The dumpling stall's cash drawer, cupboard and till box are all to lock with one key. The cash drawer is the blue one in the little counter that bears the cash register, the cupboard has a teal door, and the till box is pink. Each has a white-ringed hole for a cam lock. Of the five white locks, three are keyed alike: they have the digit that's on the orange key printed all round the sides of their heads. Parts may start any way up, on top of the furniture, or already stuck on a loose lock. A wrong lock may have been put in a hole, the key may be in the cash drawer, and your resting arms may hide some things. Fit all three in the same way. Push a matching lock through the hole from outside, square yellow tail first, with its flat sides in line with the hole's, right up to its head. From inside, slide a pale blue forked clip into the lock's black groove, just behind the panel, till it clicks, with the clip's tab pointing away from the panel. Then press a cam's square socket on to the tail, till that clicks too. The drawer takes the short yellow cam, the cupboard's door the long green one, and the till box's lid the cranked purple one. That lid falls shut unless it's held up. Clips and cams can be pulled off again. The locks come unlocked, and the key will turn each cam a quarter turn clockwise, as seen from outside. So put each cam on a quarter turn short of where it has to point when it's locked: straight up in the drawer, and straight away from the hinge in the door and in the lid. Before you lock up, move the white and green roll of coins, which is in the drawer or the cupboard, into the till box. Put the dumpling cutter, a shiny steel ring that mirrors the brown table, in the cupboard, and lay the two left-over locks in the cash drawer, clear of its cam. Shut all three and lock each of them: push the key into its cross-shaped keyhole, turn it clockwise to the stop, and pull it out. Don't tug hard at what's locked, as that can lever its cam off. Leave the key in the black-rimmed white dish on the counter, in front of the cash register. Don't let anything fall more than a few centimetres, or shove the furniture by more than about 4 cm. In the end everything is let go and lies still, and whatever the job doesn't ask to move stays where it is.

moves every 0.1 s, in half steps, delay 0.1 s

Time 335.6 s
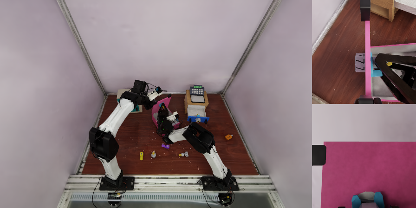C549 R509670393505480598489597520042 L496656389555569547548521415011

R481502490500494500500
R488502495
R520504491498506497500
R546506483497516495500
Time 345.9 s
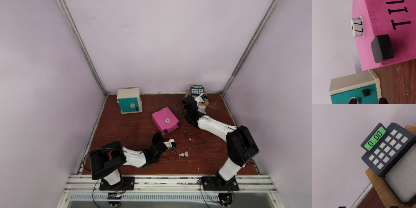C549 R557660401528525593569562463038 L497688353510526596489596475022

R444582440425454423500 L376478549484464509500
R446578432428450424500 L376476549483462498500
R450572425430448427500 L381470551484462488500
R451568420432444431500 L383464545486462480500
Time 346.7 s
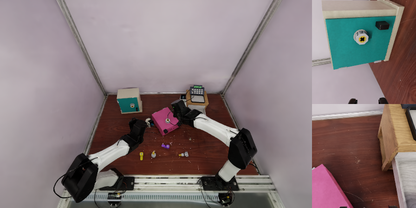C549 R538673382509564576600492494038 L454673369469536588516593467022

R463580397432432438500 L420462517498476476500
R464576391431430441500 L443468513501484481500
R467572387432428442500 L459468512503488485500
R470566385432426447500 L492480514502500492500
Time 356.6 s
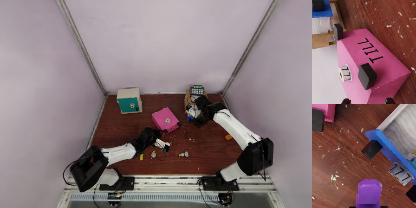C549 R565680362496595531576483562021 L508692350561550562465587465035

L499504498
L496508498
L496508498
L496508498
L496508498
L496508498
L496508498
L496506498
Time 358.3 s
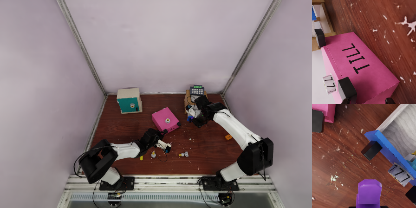C549 R565680362496595531576483562022 L511699353558553561461585463035

L525480532507498492500
L522482526505498493500
L519486524504498495500
L519490524
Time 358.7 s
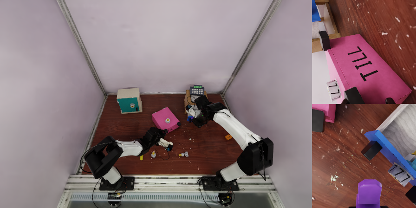C549 R565680362496595531576483562022 L513700355559551562463586464035

L515492521
L514492513500500496500
L515492505497504495500
L514492504498504497500
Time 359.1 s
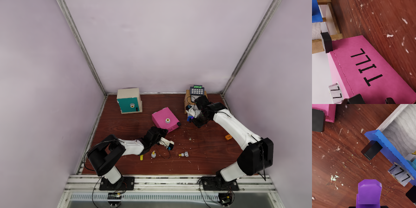C549 R565680362496595531576483562022 L515700356560550562464586465035

L514492504
L512490505
L512490505
L512492505
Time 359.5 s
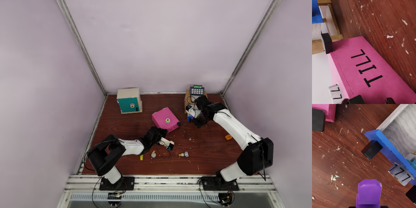C549 R565680362496595531576483562022 L515700356560550562464586465035

L509492504
L504494502
hold
hold
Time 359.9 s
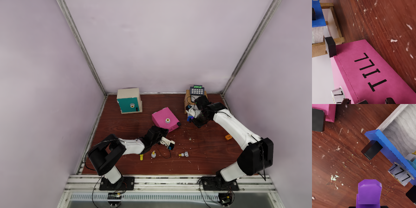C549 R565680362496595531576483562022 L516699356562550561464586465035

hold
L499496503
L499496503
L501496502
hold
L490486503494498494500
L480476505488496491500
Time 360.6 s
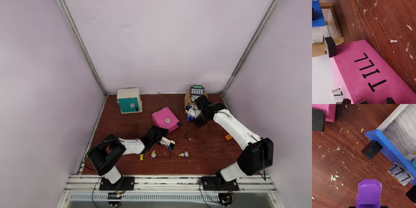C549 R565680362496595531576483562022 L517699356562551560464586464035

L484460500482496485500
L487446501482498478500
L493442500479500473500
L494442501477500469500
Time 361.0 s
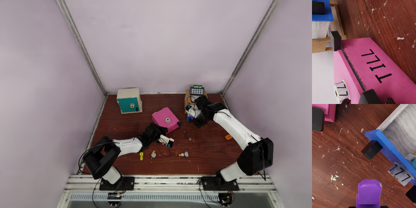C549 R565680362496595531576483562022 L514694357565551557472585456035

L493428508473498462496
L493416511469496455500
L488414523465492451493
L483416535464490449495
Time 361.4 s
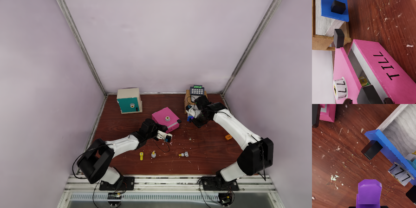C549 R565680362496595531576483562022 L512686358572548550488580441030

L478412545464486449494
L474406550465482448500
L471404554465480448500
L468406556465480448500
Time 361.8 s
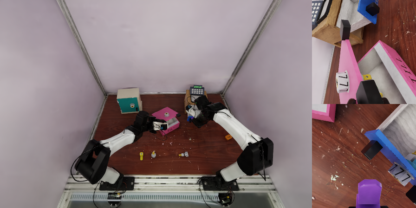C549 R565680362496595531576483562022 L508675366578540548512566426024

L465414560465478451500
L462426562463478452500
L465442560463480457493
L464456558463482461493
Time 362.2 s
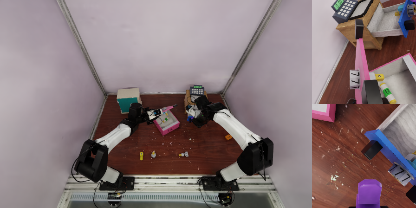C549 R565680362496595531576483562022 L502664376579531552535547419021

L467466551468486470500
L470474548472488475500
L475482540474492478500
L479488535473496481500
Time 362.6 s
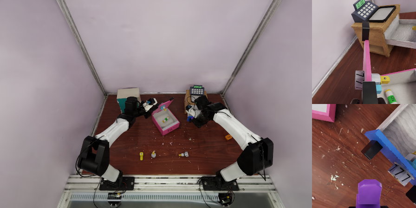C549 R565680362496595531576483562022 L497659384579527554547529417018

L482492529480498486500
L484494523488498491500
L499494510497502495500
L513490502503506498500
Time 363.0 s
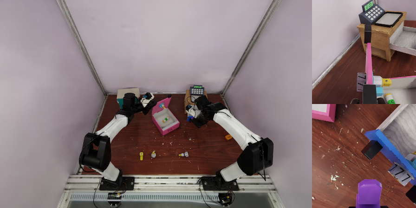C549 R565680362496595531576483562022 L495657388580527554550519416018

L514492501506504499500
L510494501504504500500
L506496503
L506498503
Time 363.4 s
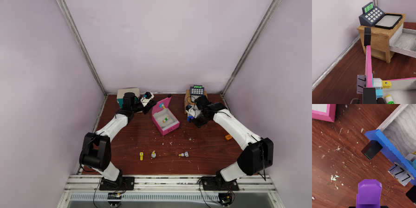C549 R565680362496595531576483562022 L495656388581526553550520415018

L506498503
L505500501
L505500501
L504498502
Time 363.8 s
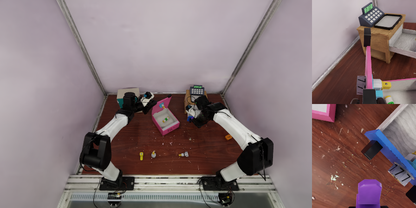C549 R565680362496595531576483562022 L496656389581526553549519415018

hold
hold
hold
hold
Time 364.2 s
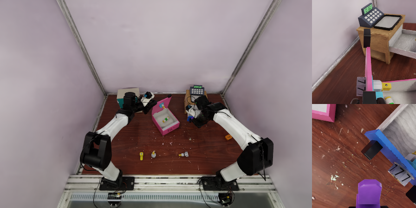C549 R565680362496595531576483562022 L496656389581525553549520415018

L500498500503500501482
L500498500502500499482
L499500498500500500489
L499500498500500500489
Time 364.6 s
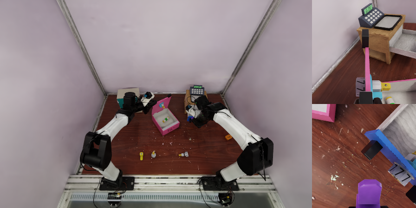C549 R565680362496595531576483562022 L496656389581525553549521415011

L499500498500500500489
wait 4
R471484514513510518490
R443468529527520535490
R413458546538532557490
R389442560549540576490
R379444570547546588490
